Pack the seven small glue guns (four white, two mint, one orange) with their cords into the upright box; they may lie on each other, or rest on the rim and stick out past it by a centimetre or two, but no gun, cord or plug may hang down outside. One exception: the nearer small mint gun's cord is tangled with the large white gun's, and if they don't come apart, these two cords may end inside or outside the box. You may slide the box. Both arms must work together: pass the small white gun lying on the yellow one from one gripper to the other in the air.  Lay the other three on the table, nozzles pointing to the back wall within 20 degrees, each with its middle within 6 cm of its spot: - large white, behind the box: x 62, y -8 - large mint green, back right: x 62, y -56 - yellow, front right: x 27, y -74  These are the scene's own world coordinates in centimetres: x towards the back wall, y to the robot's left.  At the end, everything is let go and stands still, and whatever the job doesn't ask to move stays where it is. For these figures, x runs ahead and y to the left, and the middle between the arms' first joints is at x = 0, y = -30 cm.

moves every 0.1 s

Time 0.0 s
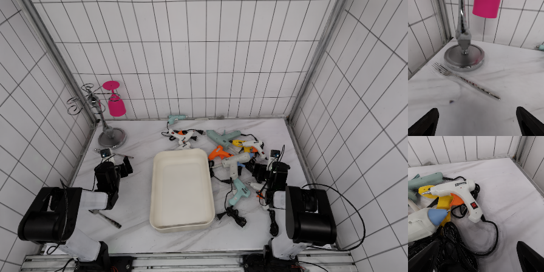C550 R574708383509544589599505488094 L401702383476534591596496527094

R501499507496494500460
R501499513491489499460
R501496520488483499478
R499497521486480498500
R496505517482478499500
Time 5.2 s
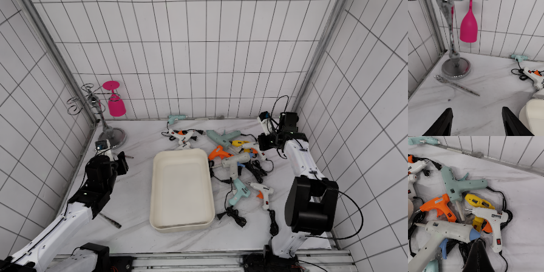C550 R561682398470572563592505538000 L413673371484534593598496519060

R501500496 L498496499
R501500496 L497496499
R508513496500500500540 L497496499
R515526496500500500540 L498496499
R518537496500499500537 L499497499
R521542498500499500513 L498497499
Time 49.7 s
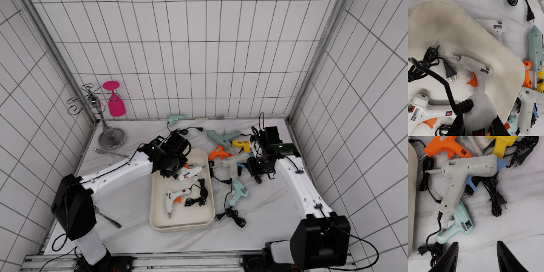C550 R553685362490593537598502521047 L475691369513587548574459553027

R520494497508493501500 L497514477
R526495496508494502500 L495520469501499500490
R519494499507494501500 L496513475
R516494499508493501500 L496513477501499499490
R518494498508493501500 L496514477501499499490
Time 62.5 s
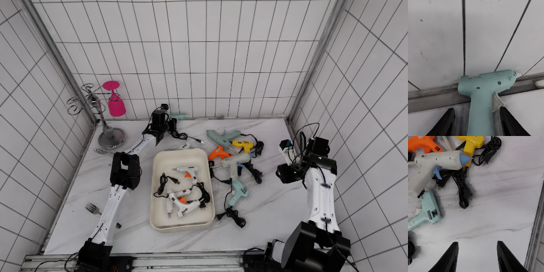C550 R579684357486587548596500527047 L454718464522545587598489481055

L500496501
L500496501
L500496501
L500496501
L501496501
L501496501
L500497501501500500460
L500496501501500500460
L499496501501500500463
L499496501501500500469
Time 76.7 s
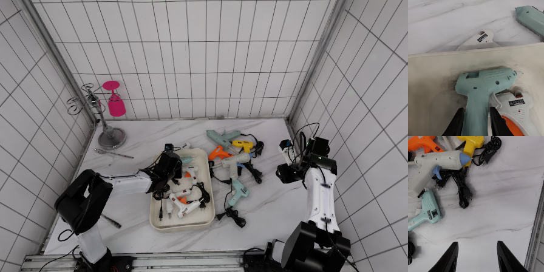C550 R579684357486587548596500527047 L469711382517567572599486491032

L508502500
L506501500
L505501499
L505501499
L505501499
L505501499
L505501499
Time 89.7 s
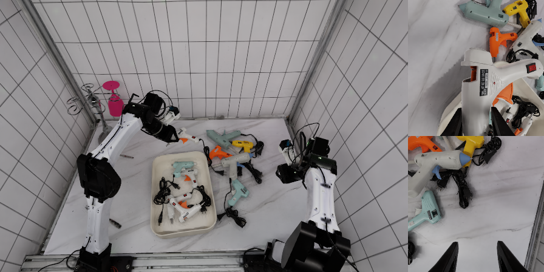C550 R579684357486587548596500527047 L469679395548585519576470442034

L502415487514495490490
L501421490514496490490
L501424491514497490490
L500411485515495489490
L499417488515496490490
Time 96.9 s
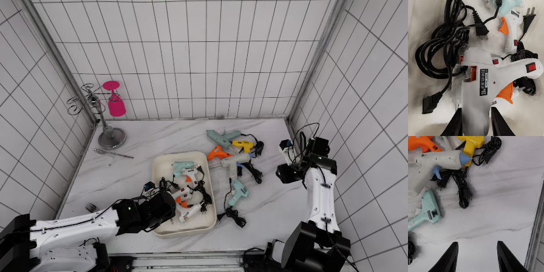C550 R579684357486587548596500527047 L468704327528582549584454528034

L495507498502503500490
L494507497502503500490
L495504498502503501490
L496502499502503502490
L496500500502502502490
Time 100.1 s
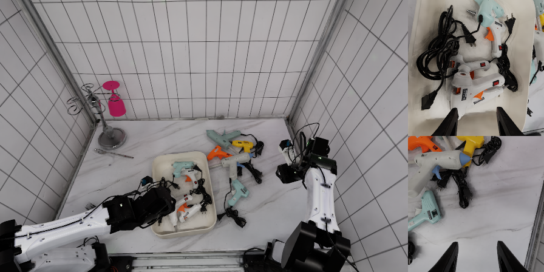C550 R579684357486587548596500527047 L469691330531579552583451526047

L488479533492491513500
L485501534489491518500
L486509529489493517500
L489507530490493515500
L491503533491493514500
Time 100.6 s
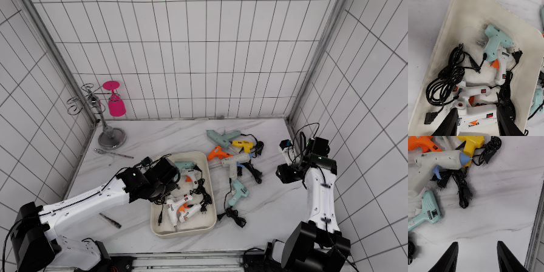C550 R579684357486587548596500527047 L465688346510587548584467543047

L491502536492492514500
L489503537492491514500
L487504537492491515500
L486504536492491515500
L485507536492490517500
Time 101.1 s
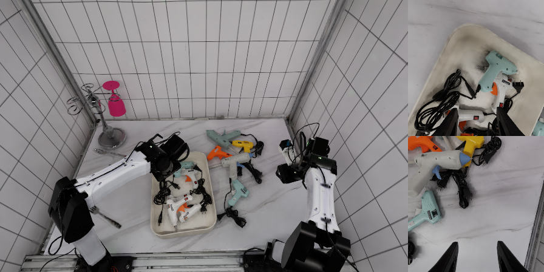C550 R579684357486587548596500527047 L464689364493591541580481556047

L483510535491489518500
L483510528491490517500
L480520523492492514500
L477527518493494511500
L478531518494495509500
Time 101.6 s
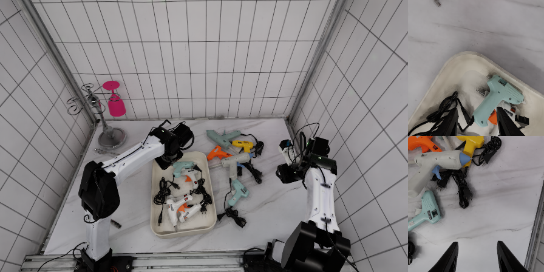C550 R579684357486587548596500527047 L461693376478591534576494565047

L481536519496497507500
L484540519498499505500
L485543517499501503500
L488535511498502503500
L484525517498502503500
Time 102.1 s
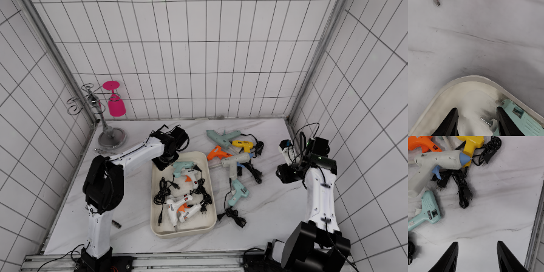C550 R579684357486587548596500527047 L454706383473591531573498568047

L483515521498502503500
L479512522498502503500
L485510516498502503500
L488507516499502502500
L488505518
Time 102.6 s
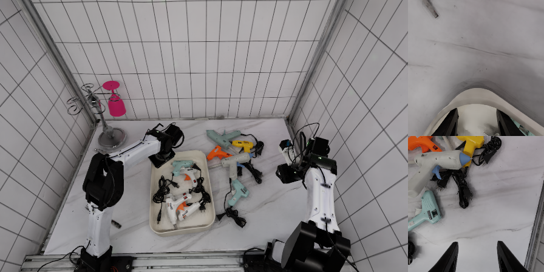C550 R579684357486587548596500527047 L449709387473591531574499567047

L486505519
L486506518
L487507515
L488507513
L488507513
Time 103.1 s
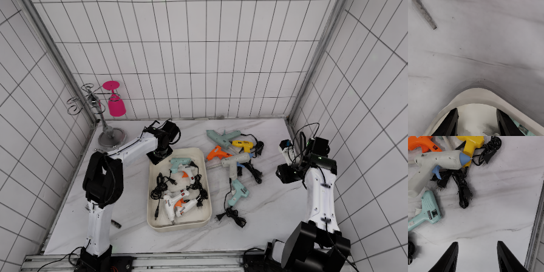C550 R579684357486587548596500527047 L446708391473591531574499567047

L488507513
L488507512
L490508510
L492508507
L493508506
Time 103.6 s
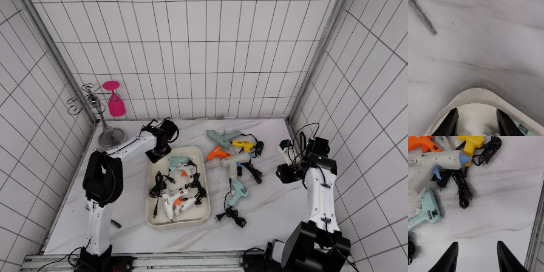C550 R579684357486587548596500527047 L445708393474591531574499567047

L493508506
L493508506
L494507505
L495504503
L497501502
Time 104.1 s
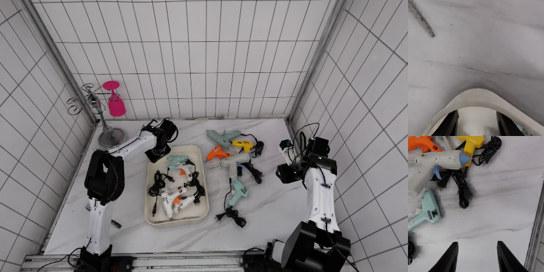C550 R579684357486587548596500527047 L443710394473591530574500567047

hold
hold
hold
hold
L504477494500500501515
L510456488500500501515
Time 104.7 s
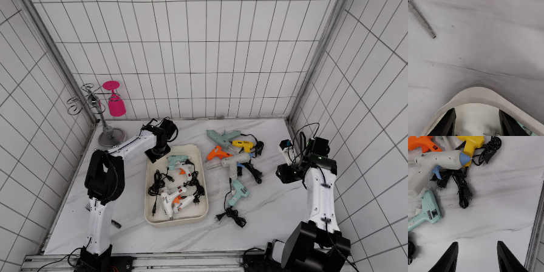C550 R579684357486587548596500527047 L443708395472591530574501567057

L522445483500502498509
L533444476499504496500
L544460471496508491500
L549475467493512487500
L540488470492511487500
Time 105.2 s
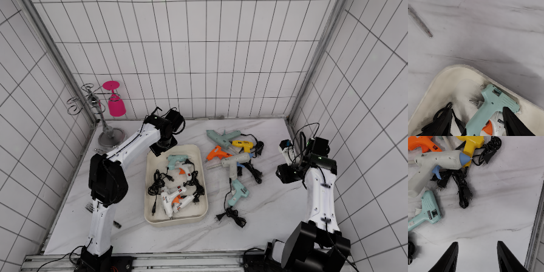C550 R579684357486587548596500527047 L454694393478592533579496562062

L543491472492512484500
L549489474494514482500
L549487476495514482500
L556486474496516481500
L559484475496517480500
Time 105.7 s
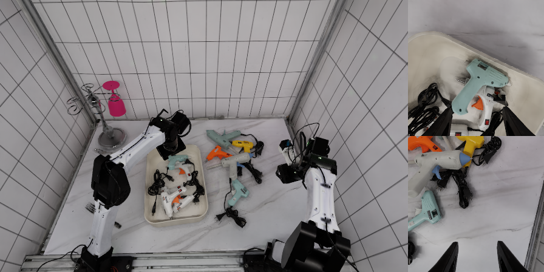C550 R579684357486587548596500527047 L467696387494596528585490552062

L554483477496515481500
L556483478496516480500
L558484478496516479500
L555487478496516480500
L558490477495517480500
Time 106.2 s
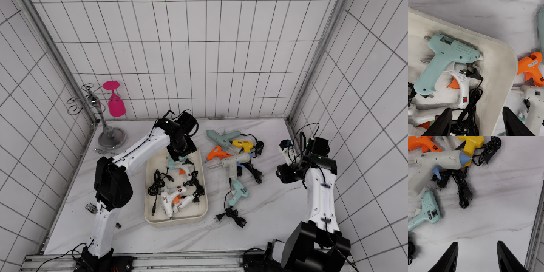C550 R579684357486587548596500527047 L482693384514596526589476540062

L560491476494518480500
L556492478495516481500
L558496476494517482500
L559497474493518481500
L556496476493517482500
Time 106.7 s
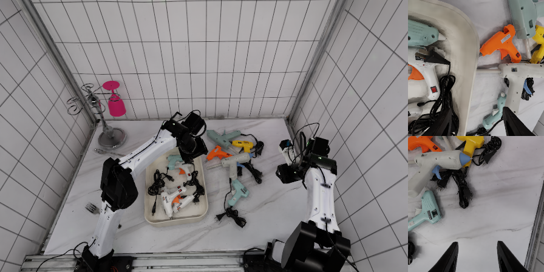C550 R579684357486587548596500527047 L498693381533592520589463527062

L558494475493518481500
L556492475494517482500
L554492474494517482500
L542492476495514486500
L538492477495513487500
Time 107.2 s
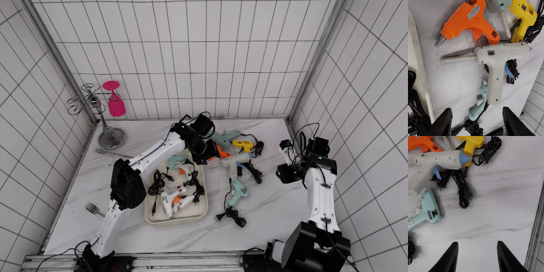C550 R579684357486587548596500527047 L511693378547587511586451517062

L534491479495512487500
L534491479495512488500
L532492479495511489500
L530492479495510490500
L526493477495510491500
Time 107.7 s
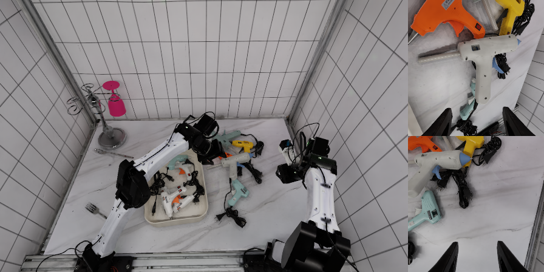C550 R579684357486587548596500527047 L518693377554584508583445513062

L525493478495510491500
L524493478495510491500
L525493479496509491500
L522493479496509492500
L520492480496508492500
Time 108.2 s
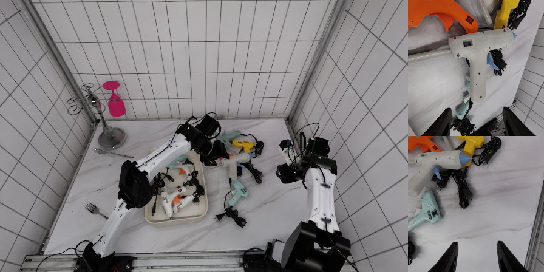C550 R579684357486587548596500527047 L521693376557582505581443510062

L518492482496507493500
L516493482496507494500
L515493483497506494500
L514494482496506494500
L512494483497506495500
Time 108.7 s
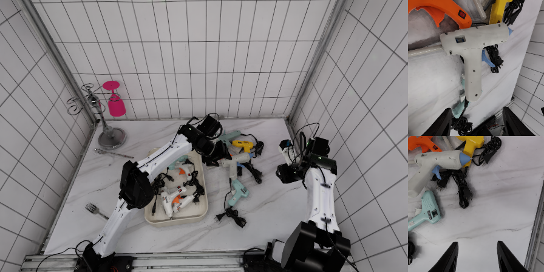C550 R579684357486587548596500527047 L524692374560580502580440509062

L508495487497504496500
L504495493498502498500
L500495498
L499495500
L499496501
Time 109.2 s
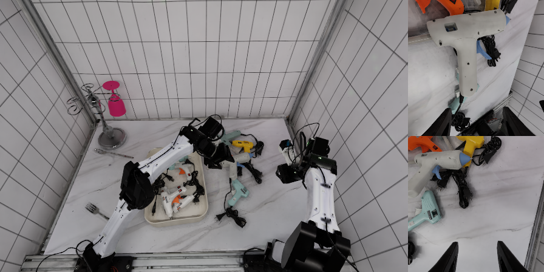C550 R579684357486587548596500527047 L526692371562579498579439508062

L499496501
L499496501
L499496501
L499497502
L499498501
hold
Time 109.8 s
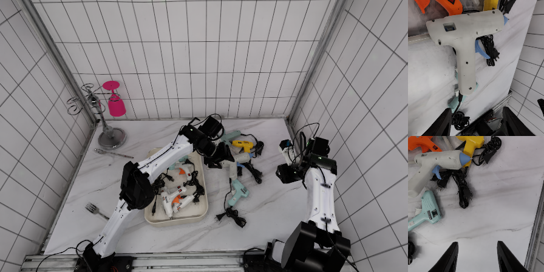C550 R579684357486587548596500527047 L526691371562579498578438508062

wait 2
L506513503501501499500
L514526504
L520537506501503499500
L519541504
L518546502
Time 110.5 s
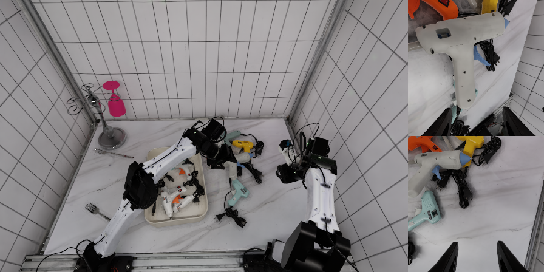C550 R579684357486587548596500527047 L530697373563578498578437506062

L516540500
L515531501
L514530500
L511531500
L509531499
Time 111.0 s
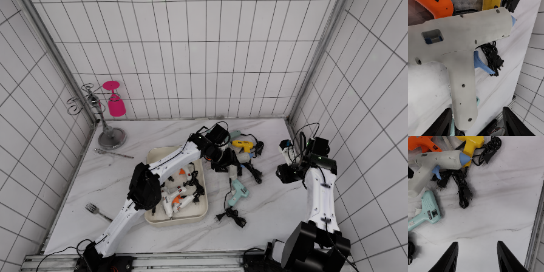C550 R579684357486587548596500527047 L534702373564577498577436504062

L507532499498500503500
L506532499498500503500
L506530499498500503500
L506526499
L506520500
